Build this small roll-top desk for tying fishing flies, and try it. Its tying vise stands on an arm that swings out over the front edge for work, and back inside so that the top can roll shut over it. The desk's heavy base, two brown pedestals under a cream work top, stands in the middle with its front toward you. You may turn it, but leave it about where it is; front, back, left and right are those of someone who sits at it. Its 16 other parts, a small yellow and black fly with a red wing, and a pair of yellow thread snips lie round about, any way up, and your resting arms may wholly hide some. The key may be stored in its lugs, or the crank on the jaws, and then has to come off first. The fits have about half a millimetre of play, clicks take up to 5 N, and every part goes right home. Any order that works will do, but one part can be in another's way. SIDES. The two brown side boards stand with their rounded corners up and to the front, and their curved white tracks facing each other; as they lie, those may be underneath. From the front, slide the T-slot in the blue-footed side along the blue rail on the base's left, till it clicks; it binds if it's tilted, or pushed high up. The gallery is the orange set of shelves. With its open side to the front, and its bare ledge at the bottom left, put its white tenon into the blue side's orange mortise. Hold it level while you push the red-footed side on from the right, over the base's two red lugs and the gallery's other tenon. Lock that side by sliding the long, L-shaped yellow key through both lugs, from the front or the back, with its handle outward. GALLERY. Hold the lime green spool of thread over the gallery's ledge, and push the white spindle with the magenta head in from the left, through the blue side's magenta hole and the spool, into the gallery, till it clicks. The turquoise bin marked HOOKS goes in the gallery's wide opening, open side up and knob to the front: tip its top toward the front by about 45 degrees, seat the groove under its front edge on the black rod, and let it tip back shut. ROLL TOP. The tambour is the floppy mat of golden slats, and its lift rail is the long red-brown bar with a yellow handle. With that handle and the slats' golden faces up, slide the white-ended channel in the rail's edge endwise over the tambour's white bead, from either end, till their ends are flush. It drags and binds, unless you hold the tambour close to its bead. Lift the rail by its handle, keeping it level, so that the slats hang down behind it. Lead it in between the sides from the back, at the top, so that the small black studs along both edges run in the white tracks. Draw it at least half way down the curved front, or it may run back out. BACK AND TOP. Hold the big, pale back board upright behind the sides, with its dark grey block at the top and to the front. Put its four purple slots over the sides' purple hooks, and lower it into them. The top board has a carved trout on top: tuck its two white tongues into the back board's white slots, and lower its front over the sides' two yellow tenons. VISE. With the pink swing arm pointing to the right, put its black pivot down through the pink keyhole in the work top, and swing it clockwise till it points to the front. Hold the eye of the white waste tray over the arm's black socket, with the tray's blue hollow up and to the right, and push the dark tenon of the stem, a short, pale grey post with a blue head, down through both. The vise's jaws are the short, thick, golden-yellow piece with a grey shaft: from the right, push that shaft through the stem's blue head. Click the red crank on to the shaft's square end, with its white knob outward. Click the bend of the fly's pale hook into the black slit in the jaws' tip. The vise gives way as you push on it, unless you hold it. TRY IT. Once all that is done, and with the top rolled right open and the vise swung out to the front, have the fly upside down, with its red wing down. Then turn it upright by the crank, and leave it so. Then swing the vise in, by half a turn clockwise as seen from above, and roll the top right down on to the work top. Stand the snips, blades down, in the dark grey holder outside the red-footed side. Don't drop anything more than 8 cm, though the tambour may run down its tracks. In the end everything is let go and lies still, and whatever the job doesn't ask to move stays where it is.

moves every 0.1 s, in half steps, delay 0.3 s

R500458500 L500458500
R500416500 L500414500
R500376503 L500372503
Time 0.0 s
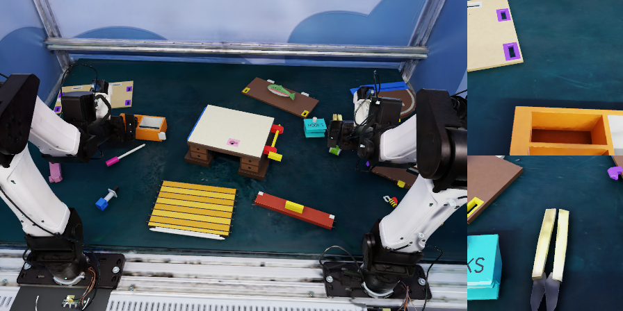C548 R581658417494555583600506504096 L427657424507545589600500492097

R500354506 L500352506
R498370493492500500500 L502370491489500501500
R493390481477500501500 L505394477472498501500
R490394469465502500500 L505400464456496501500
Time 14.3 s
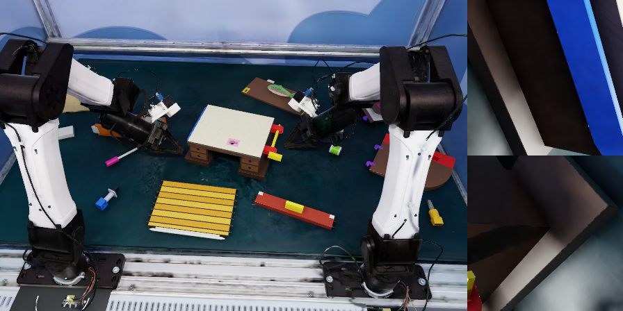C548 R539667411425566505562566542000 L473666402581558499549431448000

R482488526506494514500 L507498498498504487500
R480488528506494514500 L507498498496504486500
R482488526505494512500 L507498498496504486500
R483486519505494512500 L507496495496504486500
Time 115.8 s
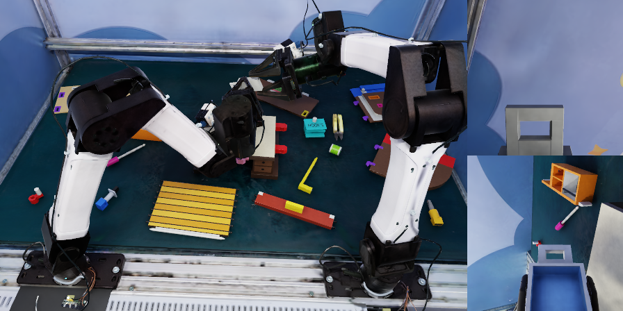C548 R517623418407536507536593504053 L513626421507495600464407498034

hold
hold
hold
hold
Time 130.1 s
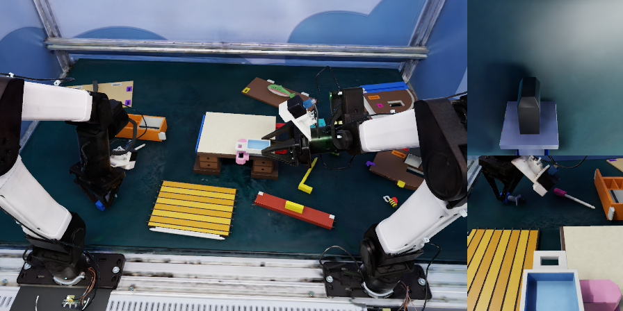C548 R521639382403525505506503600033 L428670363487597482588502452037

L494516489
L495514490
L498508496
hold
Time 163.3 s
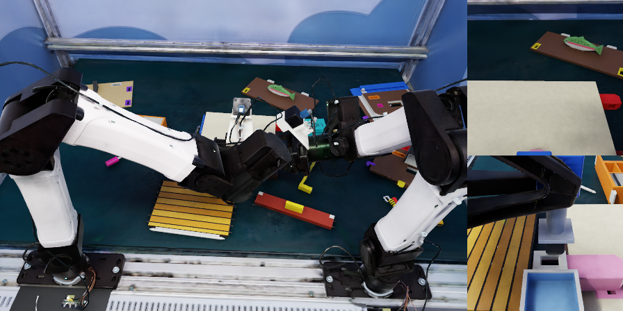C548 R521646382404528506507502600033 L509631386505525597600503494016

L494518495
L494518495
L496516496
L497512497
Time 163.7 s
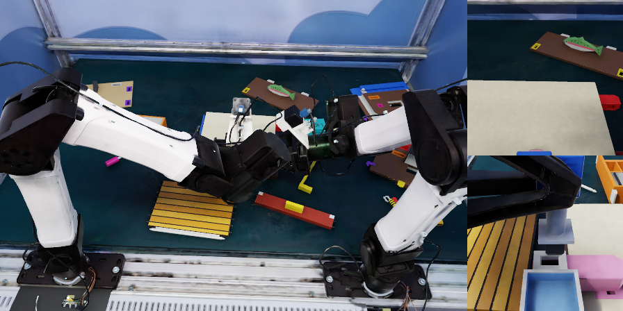C548 R521645382404529505506501600033 L509632386505526597600502494016

L499508499
L500506500
L500506500
L500504500
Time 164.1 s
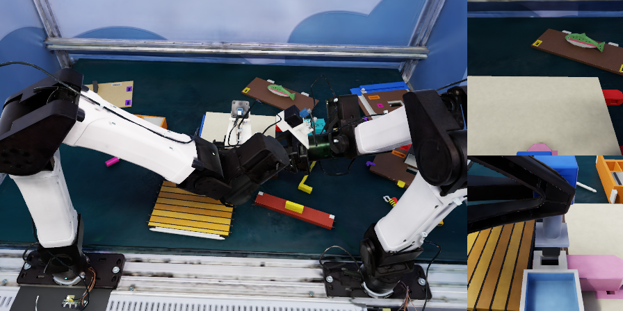C548 R521645382404529505506501600033 L509633385505526596600503494016

hold
hold
hold
L503502500
R501502501 L503502500
L504502498
L503502500
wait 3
L503504500500498500490
L503506500
L501504499
L500502500
L500500500
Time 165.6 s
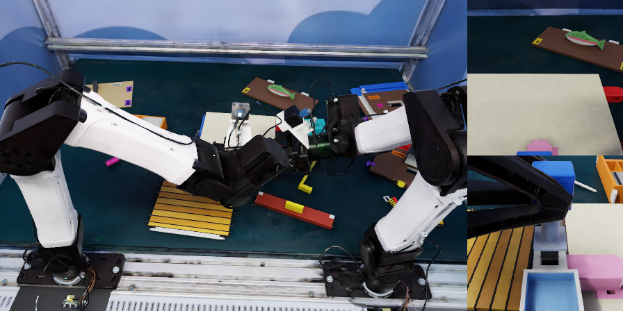C548 R521645382404529505506501600033 L509634385505526596600503494016

L501502501
L501506501
L501508501
L500508500
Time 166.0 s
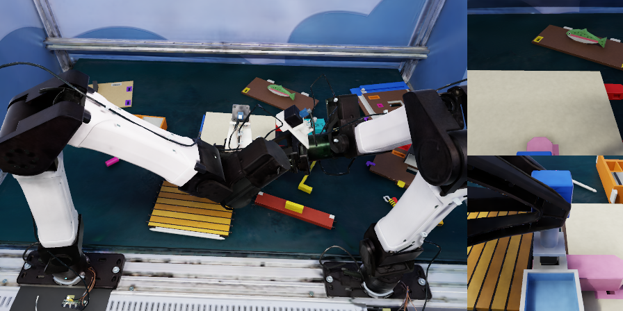C548 R521645382404529505506501600033 L509635385504526596600503495016

L500510500
L500512500
L500514500
L499514499
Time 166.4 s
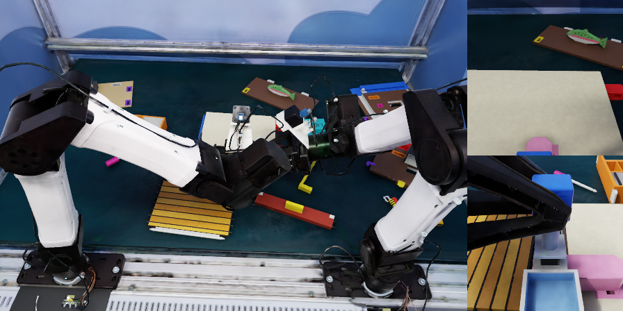C548 R521645382404529505506501600033 L509635385504526597600503495016

L499512499
L500508497
L501508499
L501508499
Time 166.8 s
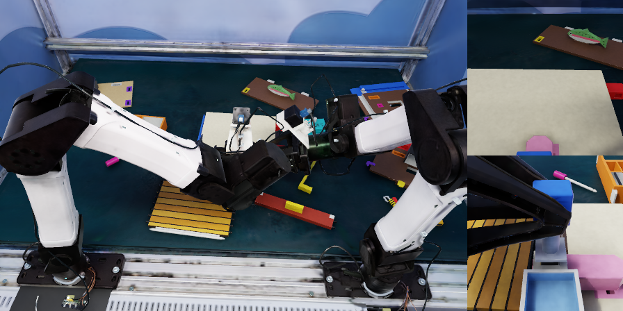C548 R521645382404529505506501600033 L509636385504525597600503495016

L500508500
L501508499
L501506499
L500506500
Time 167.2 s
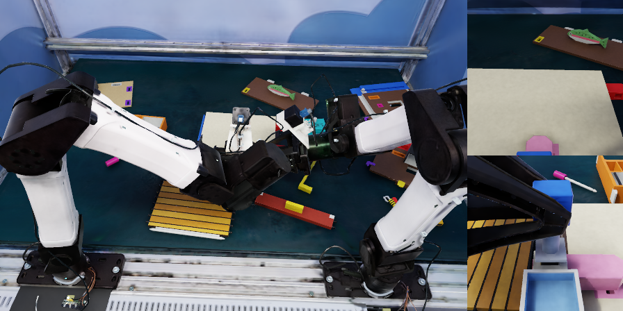C548 R521645382404529505506501600033 L509636385504525597600503495016

L501506499
L501506499
L501506499
L501506499
L500506500
L501506499
L500506500
L500506500
L500508500
L500510500
L500514500
L500516500497502503490
L500520500496504504490
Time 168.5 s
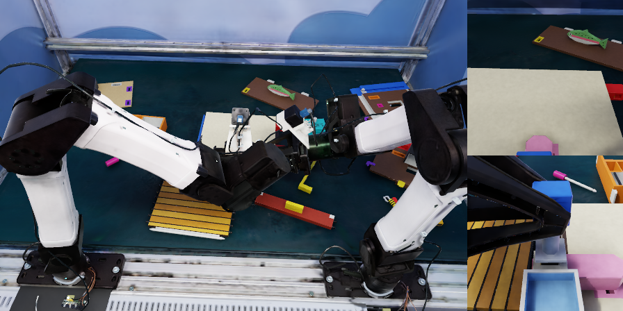C548 R521645382404529505506501600033 L509636385504525597600502496016

L500522500495504506490
L500524500495504506490
L500528500493504507490
L500528500493504507490
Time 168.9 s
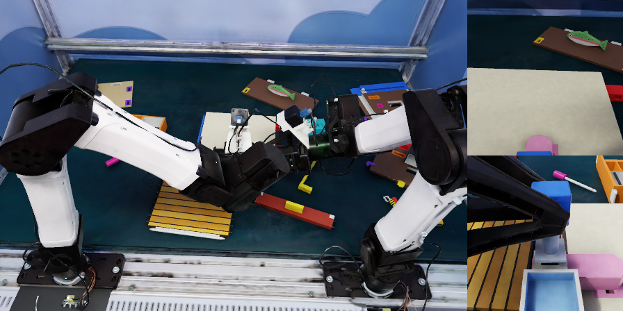C548 R521645382404529505506501600033 L509637385504524597600501496016

L500528500493506507490
L500528500493506507490
L500526500493506507490
L501528499492506509490
L501526499492506509490
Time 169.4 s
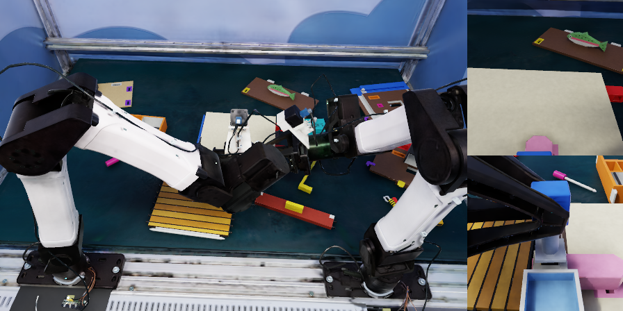C548 R521645382404529505506501600033 L509637385504524597600500496016

L500508500496502504490
L500508500496502504490
L501508499496502504490
L501506499496502504490
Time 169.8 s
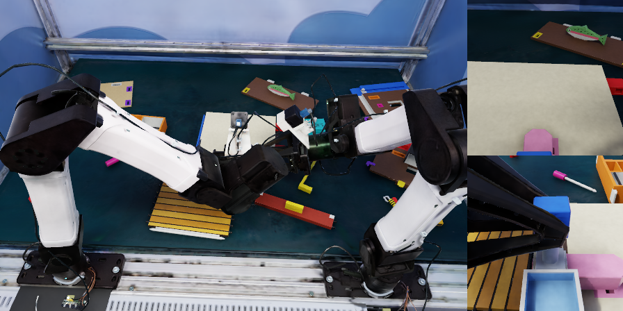C548 R521645382404529505506501600033 L509639385505525597600501495016

L501506499496502504490
L501506499
L501506499
L501506499
L501506499
L501506499
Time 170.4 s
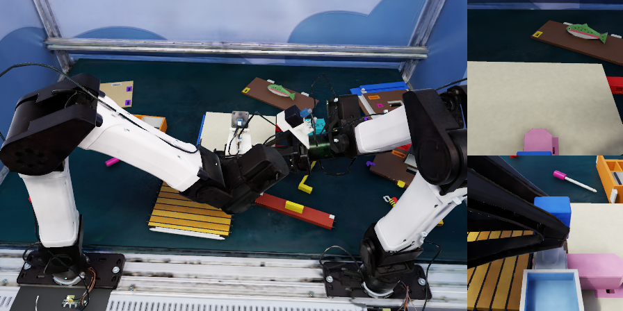C548 R521645382404529505506501600033 L509639385505526596600502495016

R500500500500500500514 L500506500
R500500500500500500514 L500506500
R500500500500500500513 L500506497
R497488500504496504500 L500506497
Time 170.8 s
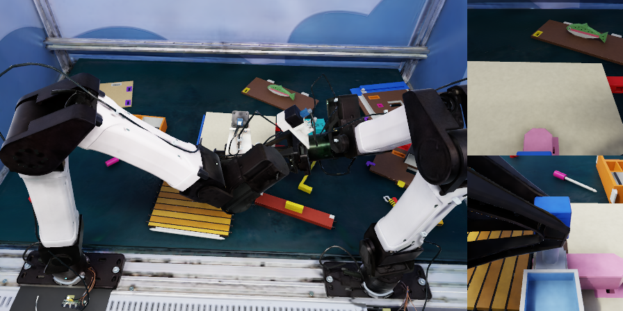C548 R521646382404529505506501600033 L509639385505526596600502495016

R497484500506496505500 L500506497
R497484500506496505500 L500506500
R497484500504496504500 L499506499
R496486499504496504500 L499506499
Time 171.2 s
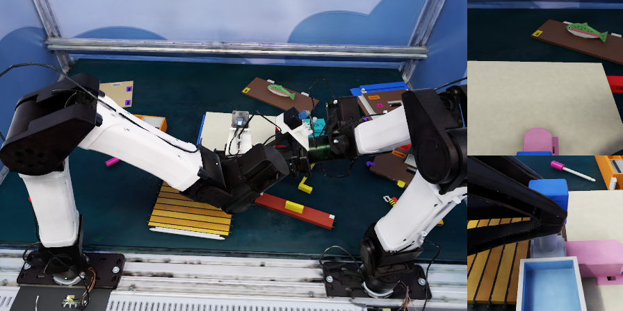C548 R522648382405531506508504600046 L509639385505526596600502494016

R497486500504496504500 L499506499
R497486500504496504500 L500506500
R497488503 L500506500
R497490503 L499506499
R500494503 L499506499
L499506499
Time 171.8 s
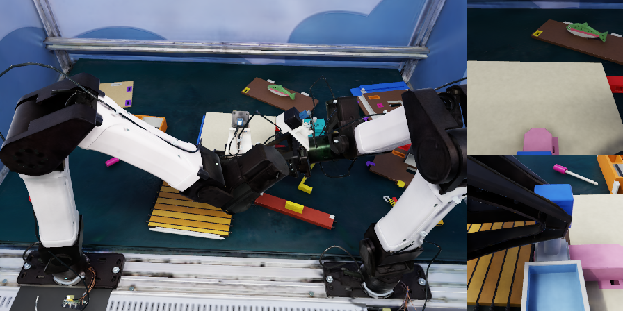C548 R522647382405530505506503600046 L509639385505526596600502494016

L500506500
L499506499
L499506499
L499506499
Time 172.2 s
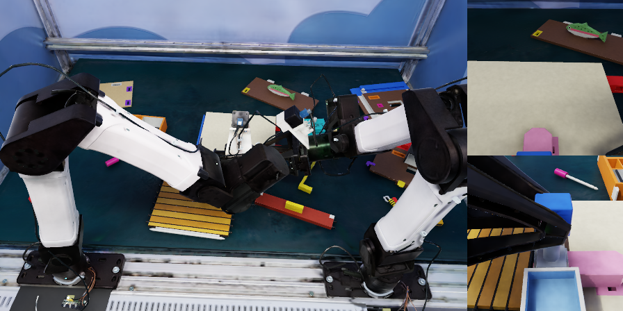C548 R521646382405529505505502600046 L509639385505526596600502494016

L499506499
L500502500500500500514
L500500500500500500514
L500500500500500500512
L496472507511492491500
L496468507511492491500
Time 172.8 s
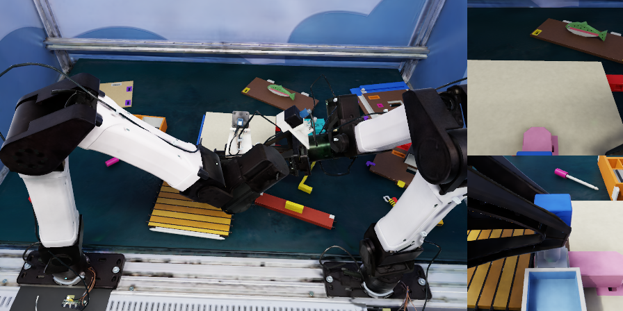C548 R521646382405529505505502600046 L509641385506529595600505492023

L496468507511492491500
L495472506511494491500
L496472504510494492500
L495474506510494492500
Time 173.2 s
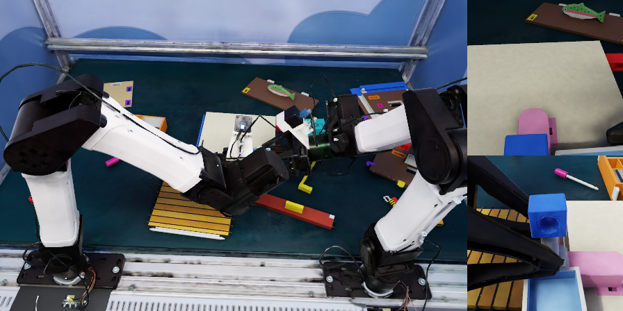C548 R521646382405529505505502600046 L509643385507531595599506491028

L495474506508494494500
L496474504507494493500
L497476503507494493500
L497480503505496494500
L500482503504498493500
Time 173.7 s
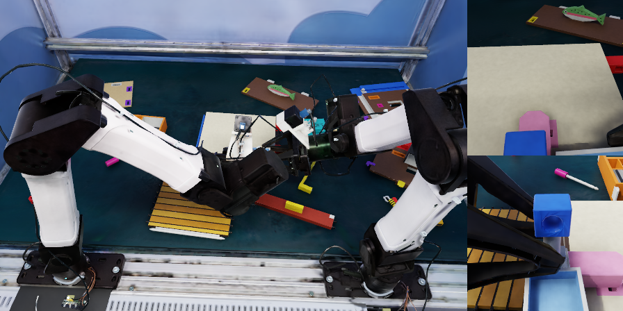C548 R521646382405529505505502600046 L509643385506530595599506491028

L501486501503498494500
L503492500
hold
hold
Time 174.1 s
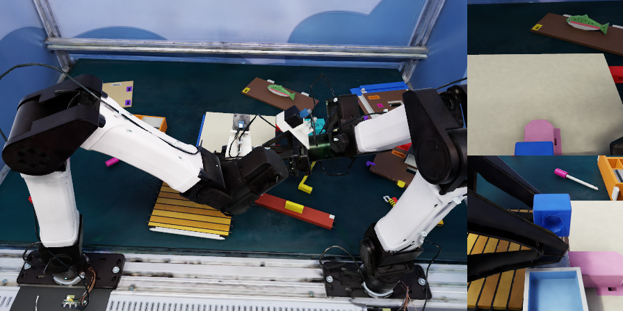C548 R521646382405529505505502600046 L509640385505527596600504494028

hold
R520492499 L502492474499502499509
R542486498 L499484448499502499509
R559480494 L492476425499500501505
R563482481 L483472417
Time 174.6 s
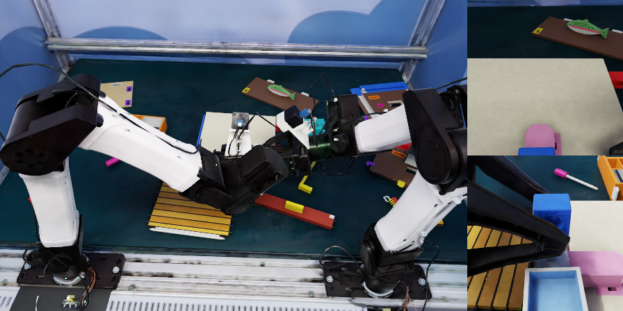C548 R522646382405530505506502600046 L508640385505527596600504494030

R556482480486496501500 L445486448495490517500
R549480485474500498500 L410504478492484533500
R527490482472500499500 L415510499492486533500
R535498488469508496500 L412512520491486537500
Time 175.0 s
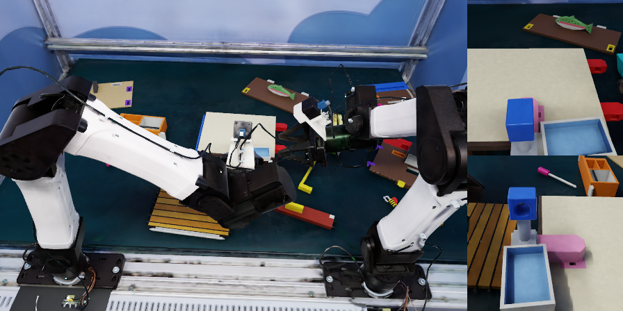C548 R532641386405531510510496599046 L510636374508528596600502491037

R548506498467516495500 L413514534486486539500
R546508506471516493500 L425516532485488535500
R554518509475520491500 L421526531479492541500
R561528507480522490500 L418534531475494545500
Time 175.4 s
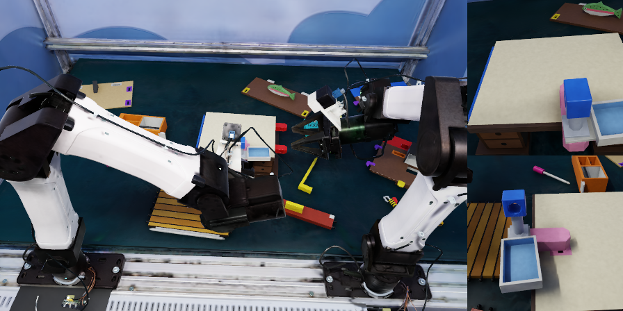C548 R539637388406533512513502599046 L500636373498531595599514497037

R561530507482522490500 L424534528475496542500
R566530508488522489500 L422532532472496542500
R567532507491524489500 L421534531471498544500
R564532504492522490500 L426532528472498540500
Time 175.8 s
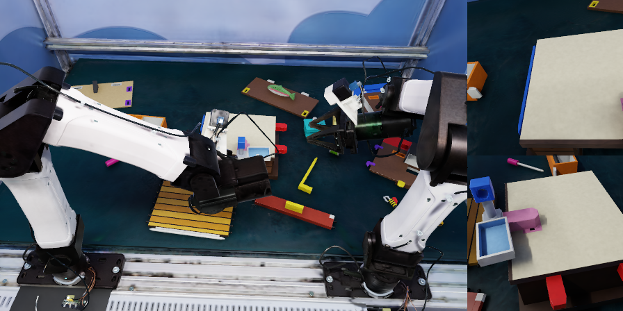C548 R551637392410537524529507596046 L487637381485536592595530504037

R565536500494522489500 L423534525469498540500
R565538497497522489500 L423534525465500539500
R559538494497520489500 L427534521468500536500
R559540489499522489500 L423534519465500536500
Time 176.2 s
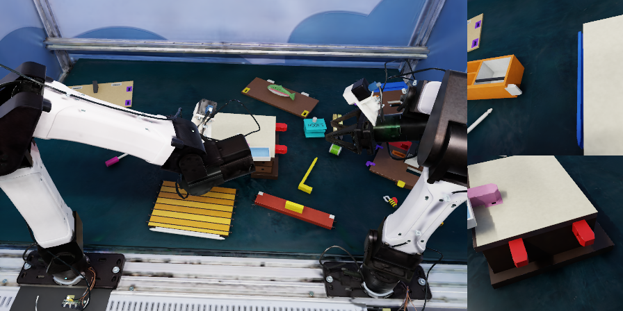C548 R561638395416541535540506591046 L478638386477541588590542504037

R559538486501522487500 L422534518462502533500
R554534485499520489500 L427534515463502532500
R554528485501520487500 L423534511460502529500
R553528480499522486500 L423534508459504528500
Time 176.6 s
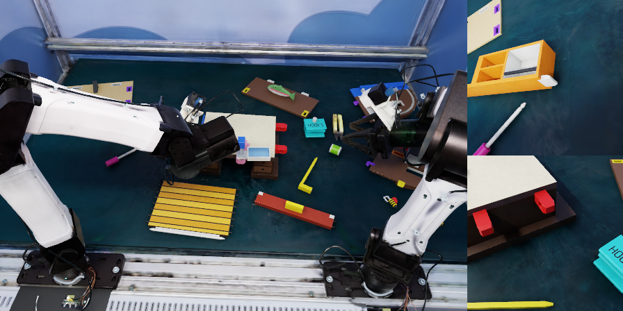C548 R572641395423544546552502585046 L467641391467548581583556501037

R547528478499520486500 L425534505459502525500
R545526474498522485500 L422534503457504523500
R547528472496524486500 L422536500456506522500
R541528472494522489500 L426536495457506521500
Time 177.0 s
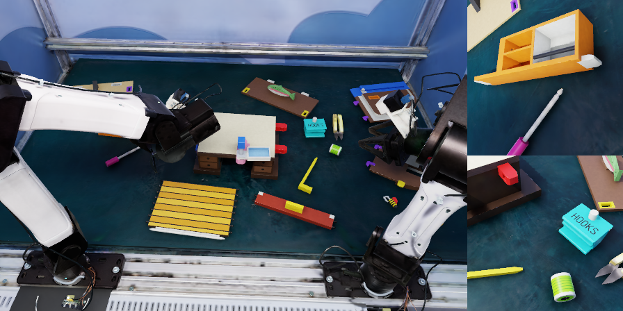C548 R582643394433547558563495577046 L454643396458554572576565495037

R541524470494524489500 L424534488456506516500
R539524465491524489500 L424534485451506515500
R534524463490524491500 L428534484454506512500
R532522462487526494500 L427534477452508511500
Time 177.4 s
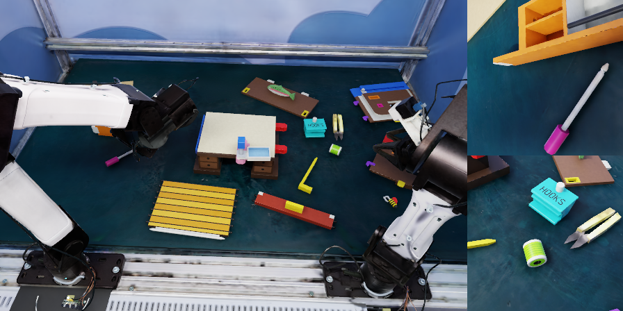C548 R592644391447551568573487567046 L440646398450561561568571485037

R529524456486528495500 L425536473449510508500
R526524456486526498500 L430534470452508505500
R522524452484528499500 L430532464452510502500
R520524448482528502500 L433534458449510500500
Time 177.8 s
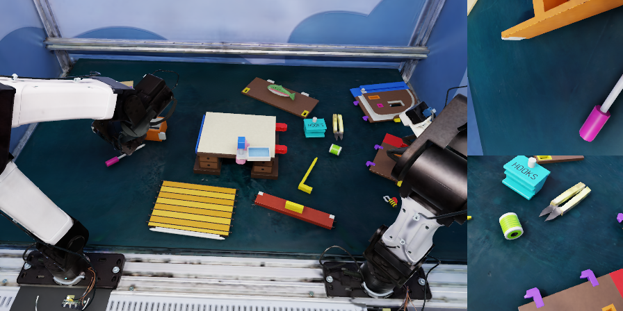C548 R598643387459554573579482558046 L428647398445567550565572475037

R512526448481526507500 L438532458452510497500
R510528447481528509500 L438532452452510494500
R506532443478530512500 L439532448450512490500
R501532445479528514500 L446530449454512488500
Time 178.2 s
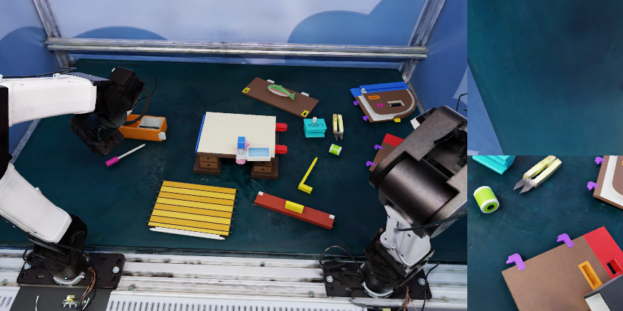C548 R605643381473558577586477546046 L415650394443574536564567462037

R501532442481528515500 L449530443452514484500
R501534439481530518500 L452530437451516480500
R496536445481526518500 L459526441458514478500
R494538444483526519500 L463524437459514474500
